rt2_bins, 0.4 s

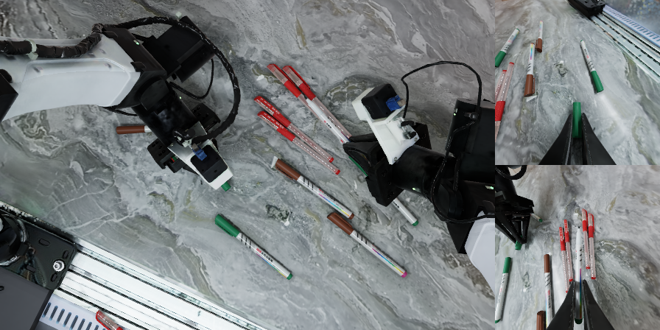R 322 -95 53, 13 70 -70, 89 -40 -23, 9. L 209 70 20, -33 -72 -61, -91 42 -2, 11. Camera 145 -10 746, 13 6 -99, 41 -91 0

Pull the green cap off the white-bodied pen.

0 145 124 108 120 111 129 255 127 128 128 128 128 129 181
